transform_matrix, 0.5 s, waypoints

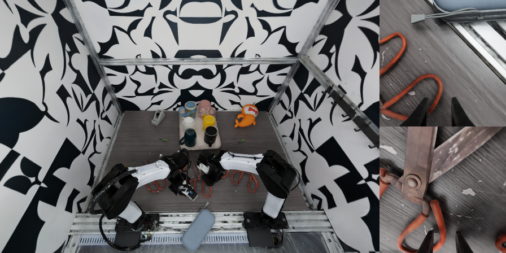R 185 -54 16, -11 11 -99, 62 -77 -15, 27. L 128 75 44, -26 -40 -88, -72 69 -10, 29. Camera -126 69 901, 63 -2 -78, -1 -100 1
right matrix: 0.780 0.617 -0.108 0.185 0.626 -0.772 0.107 -0.054 -0.017 -0.151 -0.988 0.016; gripper: 0.027
left matrix: -0.643 -0.721 -0.258 0.128 -0.608 0.685 -0.401 0.075 0.466 -0.101 -0.879 0.044; gripper: 0.029

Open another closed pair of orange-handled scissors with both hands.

right matrix: 0.829 0.559 -0.009 0.208 0.554 -0.819 0.148 -0.038 0.075 -0.127 -0.989 0.067; gripper: 0.029
left matrix: 0.017 -0.999 0.033 0.233 -0.822 -0.033 -0.569 0.102 0.570 -0.017 -0.822 0.072
